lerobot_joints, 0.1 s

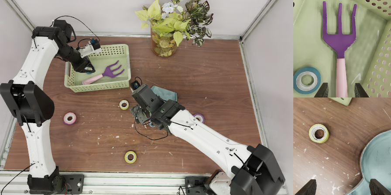R joints 44 95 68 -34 6 11, 299 -29 101, 40 26 -88, 54 -84 -1, 68. L joints -3 142 136 -80 26 54, 493 217 89, 5 -43 -90, -84 -51 19, 35. Camera 67 -39 777, 38 0 -93, 2 -100 1
{"right_j1.pos": 44.4, "right_j2.pos": 95.5, "right_j3.pos": 67.9, "right_j4.pos": -34.1, "right_j5.pos": 5.6, "right_j6.pos": 11.3, "right_grip.pos": 70, "left_j1.pos": -2.8, "left_j2.pos": 141.8, "left_j3.pos": 135.6, "left_j4.pos": -79.6, "left_j5.pos": 25.6, "left_j6.pos": 53.5, "left_grip.pos": 36}

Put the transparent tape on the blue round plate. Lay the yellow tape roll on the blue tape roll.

{"right_j1.pos": 45.5, "right_j2.pos": 97.3, "right_j3.pos": 69.0, "right_j4.pos": -32.8, "right_j5.pos": 6.9, "right_j6.pos": 12.1, "right_grip.pos": 69, "left_j1.pos": -1.8, "left_j2.pos": 133.8, "left_j3.pos": 129.8, "left_j4.pos": -80.3, "left_j5.pos": 25.6, "left_j6.pos": 55.2, "left_grip.pos": 37}
